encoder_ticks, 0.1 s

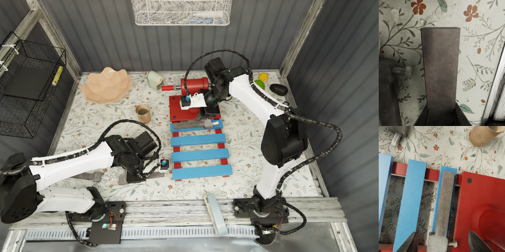R joints 24 102 91 -61 -25 -76, 329 -75 180, 7 51 -86, 96 20 20, 49. L joints -52 71 42 -54 2 33, 120 138 64, 3 -11 -99, -100 -8 -2, 24. Camera -177 -38 863, 54 -1 -84, -2 -100 -1
2323,3204,3081,1358,1762,1181,49,1457,2856,2521,1438,2076,2423,24

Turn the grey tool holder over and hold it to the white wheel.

2305,3189,3026,1427,1650,1136,62,1504,2784,2586,1384,2087,2442,0
